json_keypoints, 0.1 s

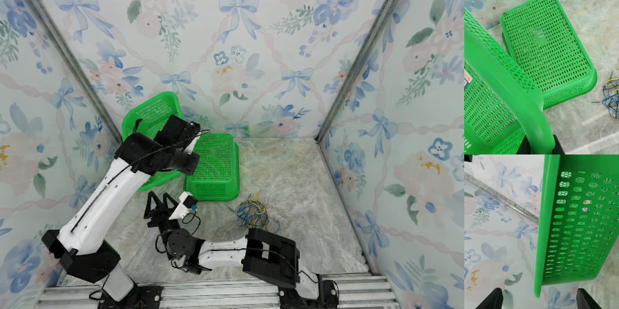R 256 194 262, 89 42 19, 36 -39 -85, 65. L 350 97 329, 56 -14 -81, -39 -91 -12, 17. Camera -48 -24 848, 63 -3 -78, -3 -100 2
{"right": {"points": [149.1, 144.1, 239.3, 240.3, 210.8, 297.8, 271.0, 178.0, 226.1]}, "left": {"points": [282.5, 113.5, 426.5, 343.0, 80.5, 326.5, 357.5, 114.0, 331.0]}}

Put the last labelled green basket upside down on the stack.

{"right": {"points": [155.7, 146.7, 238.7, 247.0, 212.0, 298.7, 278.0, 179.8, 226.7]}, "left": {"points": [282.4, 113.5, 426.8, 346.3, 88.1, 327.9, 354.3, 106.3, 330.4]}}
